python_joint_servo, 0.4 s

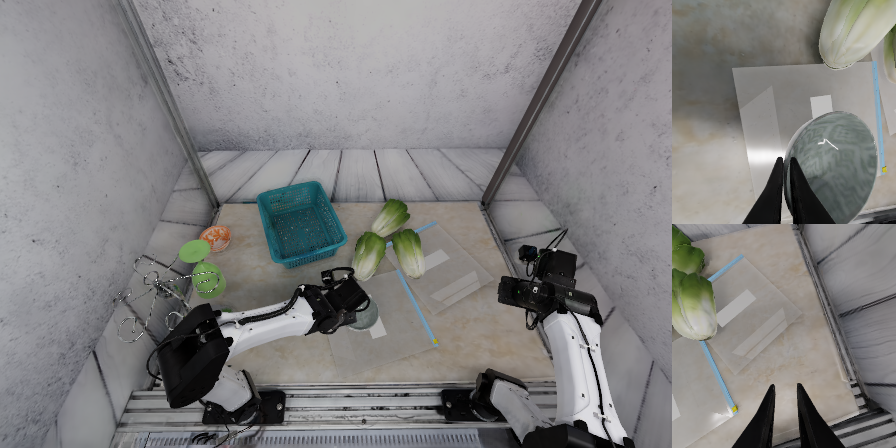R joints -21 53 52 -55 -4 -5, 231 -383 195, 55 -14 -82, -26 -97 0, 24. L joints -57 84 51 -34 -15 -64, 220 58 91, 43 -17 -89, 13 -96 25, 6. Camera -134 73 878, 66 -1 -75, -1 -100 0
right.servo_j([-0.358, 0.926, 0.901, -0.964, -0.072, -0.090])
right.gripper.move(0.024)
left.servo_j([-0.989, 1.465, 0.893, -0.591, -0.263, -1.110])
left.gripper.move(0.006)

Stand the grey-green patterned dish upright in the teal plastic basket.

left.servo_j([-0.754, 1.456, 1.141, -0.761, -0.250, -1.051])
left.gripper.move(0.000)
